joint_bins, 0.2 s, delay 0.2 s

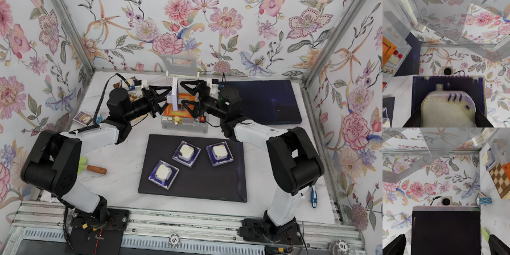R joints 30 103 61 41 -33 90, 401 32 249, 45 89 -2, -2 -1 -100, 93. L joints -16 90 44 45 38 -91, 395 88 248, 60 -80 -1, 2 0 100, 52. Camera -149 -29 865, 55 4 -83, 7 -100 1

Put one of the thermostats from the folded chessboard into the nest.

129 128 127 128 129 128 255 127 128 128 128 128 128 94
